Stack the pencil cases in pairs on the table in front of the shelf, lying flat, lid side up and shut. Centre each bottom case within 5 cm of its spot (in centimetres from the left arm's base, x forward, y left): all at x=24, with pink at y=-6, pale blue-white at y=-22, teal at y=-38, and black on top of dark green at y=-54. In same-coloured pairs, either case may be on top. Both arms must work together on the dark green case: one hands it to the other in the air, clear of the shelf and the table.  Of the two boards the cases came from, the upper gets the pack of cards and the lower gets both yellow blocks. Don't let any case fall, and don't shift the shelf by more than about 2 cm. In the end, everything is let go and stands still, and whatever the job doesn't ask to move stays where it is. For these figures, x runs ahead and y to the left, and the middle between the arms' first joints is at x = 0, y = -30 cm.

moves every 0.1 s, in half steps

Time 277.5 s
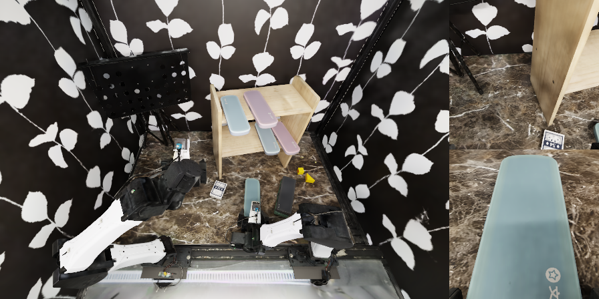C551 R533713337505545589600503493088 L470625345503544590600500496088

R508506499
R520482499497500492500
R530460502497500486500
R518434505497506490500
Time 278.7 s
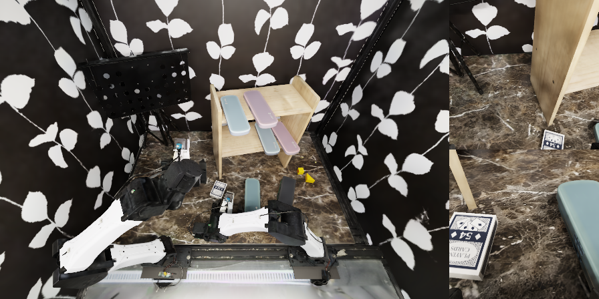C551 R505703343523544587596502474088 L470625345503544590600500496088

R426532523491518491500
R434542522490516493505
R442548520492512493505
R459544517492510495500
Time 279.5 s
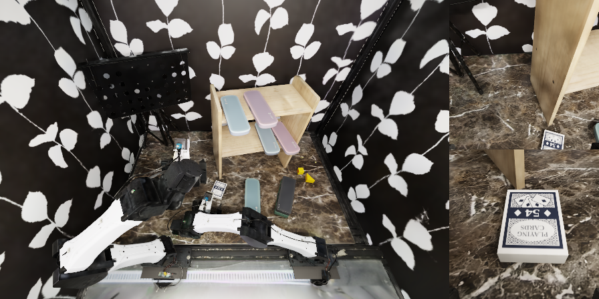C551 R485713347527545585595504468093 L470625345503544590600500496088

R514508503492506495500
R512510505492506497500
R512510505492506497500
R510510505494504498500
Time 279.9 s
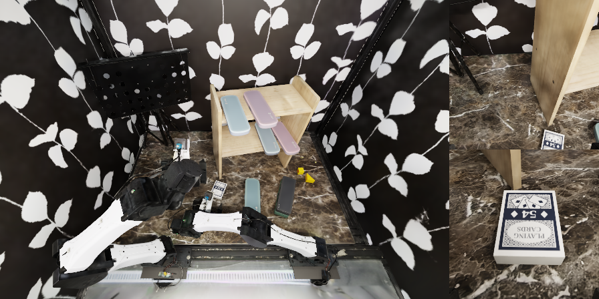C551 R486713348528546584594502467093 L470625345503544590600500496088

R508508503
R504506498
R500504496
hold
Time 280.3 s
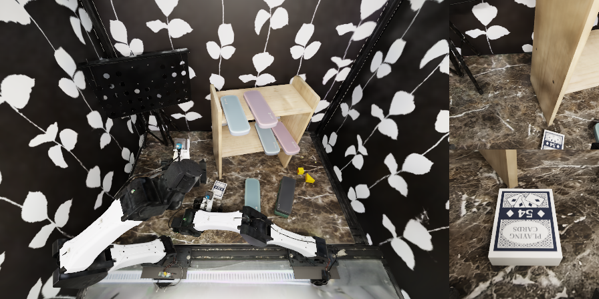C551 R487713348529547583594502466093 L470625345503544590600500496088

hold
hold
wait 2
R497508520502498504500
R493518540502496506500
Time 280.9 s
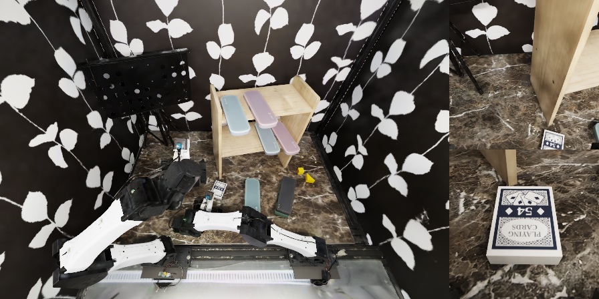C551 R487716348530547583594500466093 L470625345503544590600500496088

R500520556502496506500
R501502568503498508500
R503488566501498510500
R508488563499498508500
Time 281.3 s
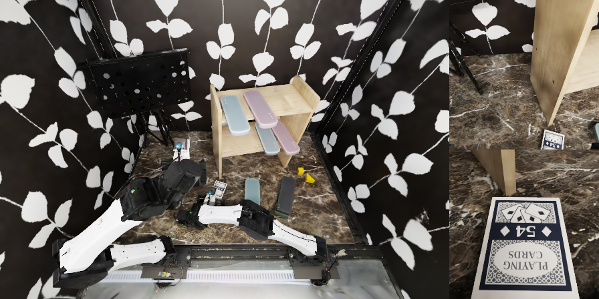C551 R490719358530545584594501466093 L470625345503544590600500496088

R508488553498498506500
R509490547496498506500
R506490530496500504500
R505492514494500504500
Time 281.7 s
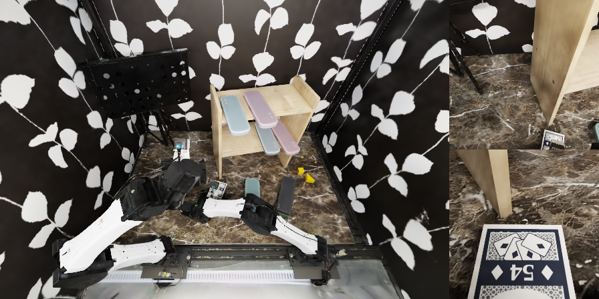C551 R493719364531544584594501465093 L470625345503544590600500496088

R500492504494500504460
R496492500494498504460
R498492500494498504460
R498492500494498504460
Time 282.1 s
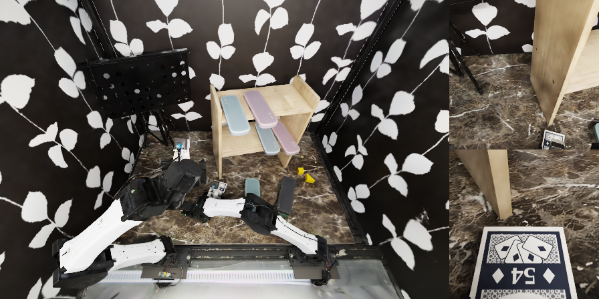C551 R493719365531544584594501465063 L470625345503544590600500496088

R498492500494498504460
R498492500494498504460
R501466492494498502490
R503440484492496499490
